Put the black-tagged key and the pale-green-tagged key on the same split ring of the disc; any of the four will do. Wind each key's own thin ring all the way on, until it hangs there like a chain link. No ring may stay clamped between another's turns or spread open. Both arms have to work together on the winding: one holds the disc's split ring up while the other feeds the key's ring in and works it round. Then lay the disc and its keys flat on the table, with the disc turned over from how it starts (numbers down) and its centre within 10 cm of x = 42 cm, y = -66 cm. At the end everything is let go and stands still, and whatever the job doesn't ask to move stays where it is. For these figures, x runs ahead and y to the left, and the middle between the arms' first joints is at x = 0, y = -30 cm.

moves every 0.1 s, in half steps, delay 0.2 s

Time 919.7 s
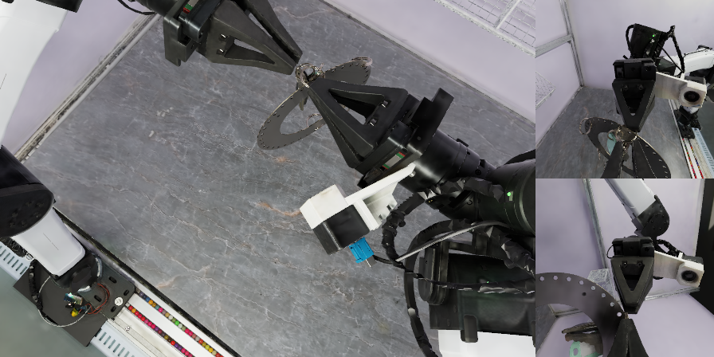C574 R512582293418488556518402506001 L506579297585521452452494413008

L507512512
L504510509
L504506505
hold
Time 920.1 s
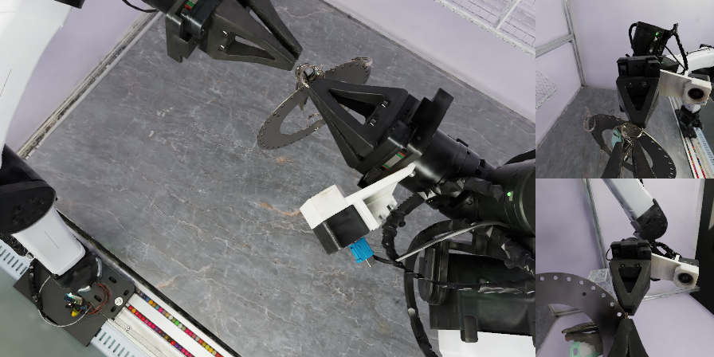C574 R512582293418488556518402506001 L507580299585521452452494413008

hold
hold
L496500501
L492498503
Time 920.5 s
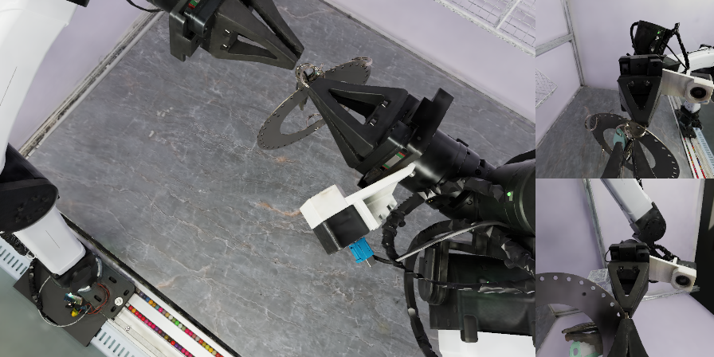C574 R512582293418488556518402506001 L507581299585521451452494413008

L491500501499486498500
L492498499498474497500
L490490490501464494500
L492454493515456487500
L499446498517452485500
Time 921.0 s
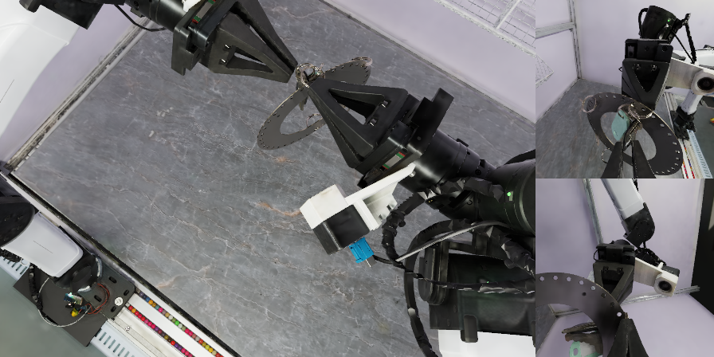C574 R512582293418488556518402506001 L506587299585521452455484412008

L506456505511450487500
L510468510505450489500
L508472514503446490500
L505468514503446490500
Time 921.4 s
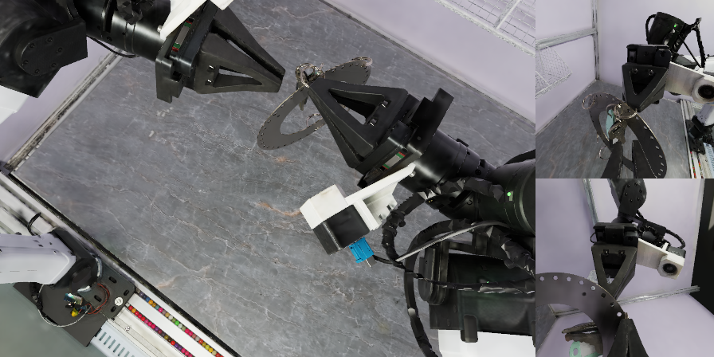C574 R512582293418488556518402506001 L503585296593521469471488405008

L501464512505444489500
L499462513505444486500
L498464514505442486500
L497464520505454486500
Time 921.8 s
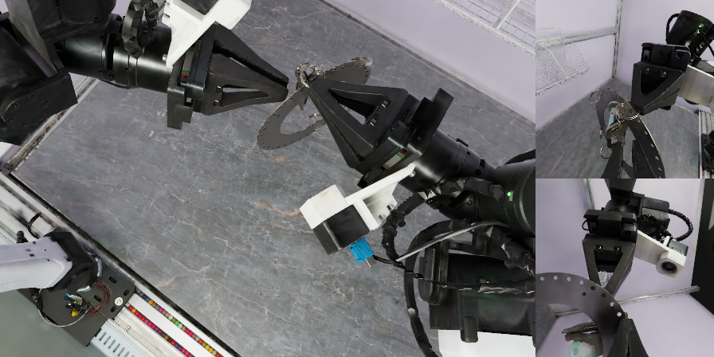C574 R512582293418488556518402506001 L505587294597522489492486401008

L493460525505464486500
L493460528507474485500
L494460519508482487500
L493460515508486487500
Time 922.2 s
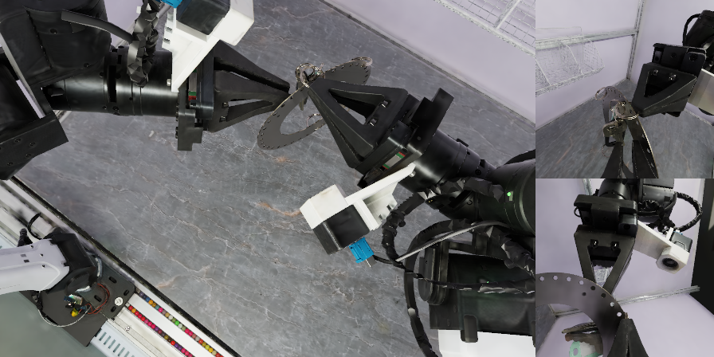C574 R512582293418488556518402506001 L505587294597523504508486401008

L493458510508488487500
L492460506508490487500
L494464502507494490500
L497476500504498492500
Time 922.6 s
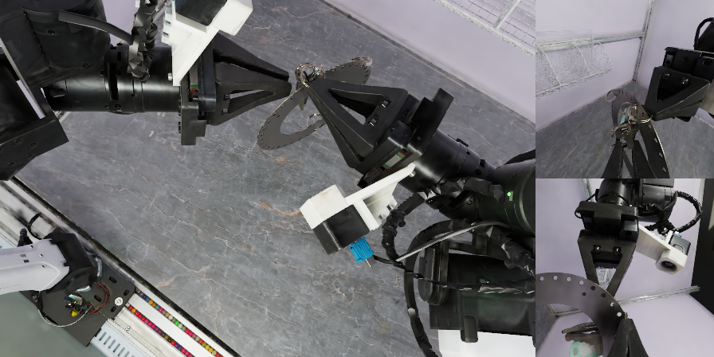C574 R512582293418488556518402506001 L505586296597521510513487402008

L502488499
L502494499
hold
hold
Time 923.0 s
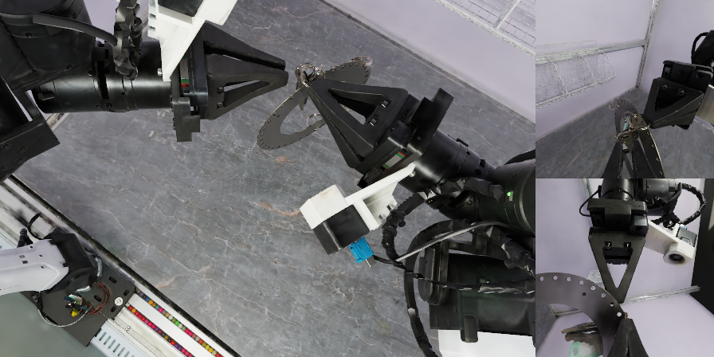C574 R512582293418488556518402506001 L504583297598517513515489402007

hold
hold
L502504499
L502504499
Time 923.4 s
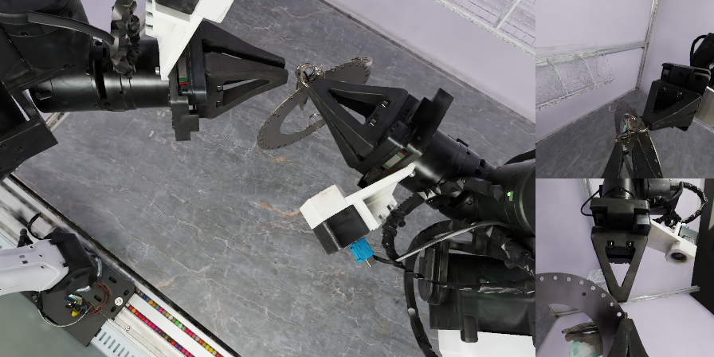C574 R512582293418488556518402506001 L504582297598516513515489402007

L502504499
L503508498
L506510498
L509512499496502501500
L510514500
L511516502
L513518501494500499500
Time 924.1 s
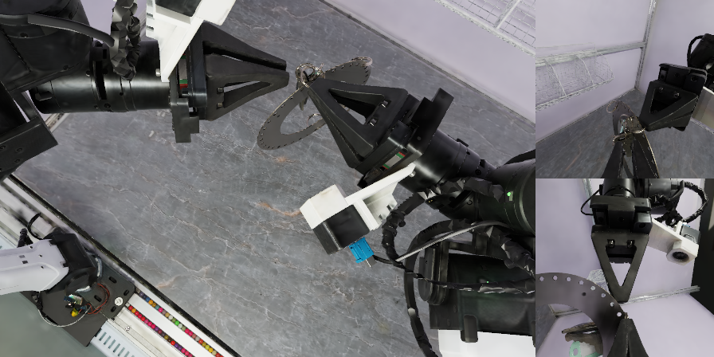C574 R512582293418488556518402506002 L505582296598516512514489402007

L510518500
L508520504
L505518506
L505518506
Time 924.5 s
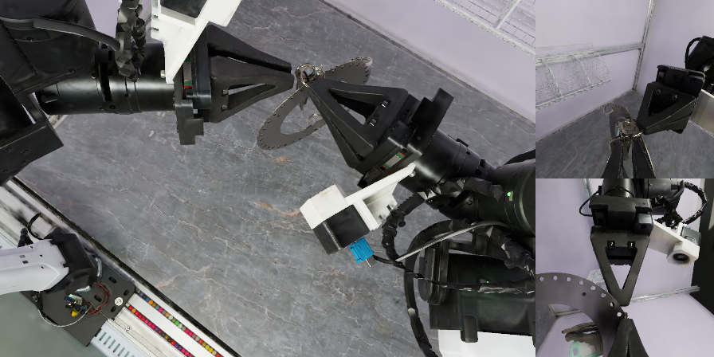C574 R512582293418488556518402506002 L506582295598515511513487402007

L505518506
L502516506
L501506504
hold
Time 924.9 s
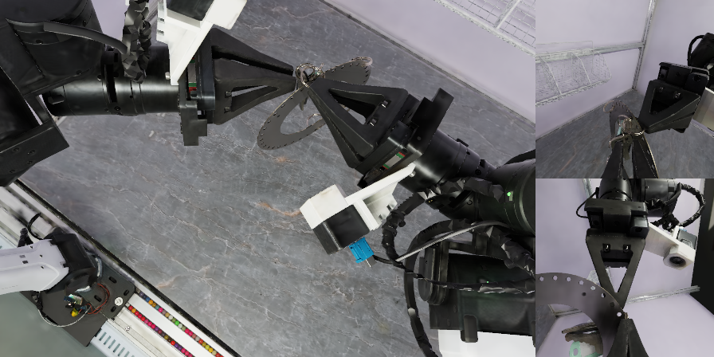C574 R512582293418488556518402506002 L506584296598515511513486402007

hold
hold
hold
hold
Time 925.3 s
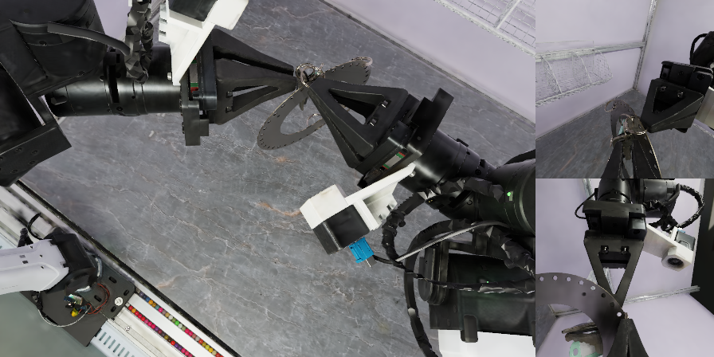C574 R512582293418488556518402506002 L506584296598516511514486402007

L500502500
L503502500
L504502499
L506500501
L507500500
L508502501
L508502501
L508500501
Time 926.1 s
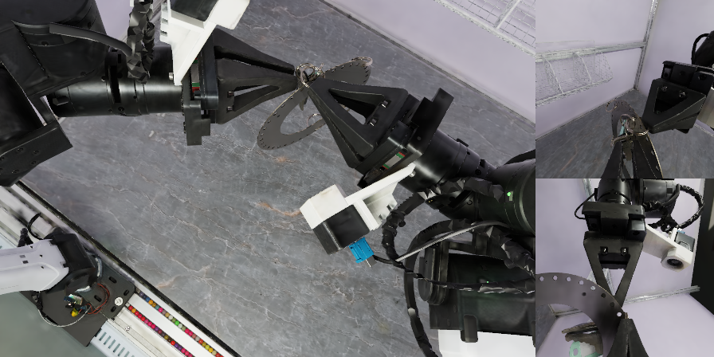C574 R512582293418488556518402506002 L507584296598516512514486402007

L507498500
L506498498
L503496498
L503496498
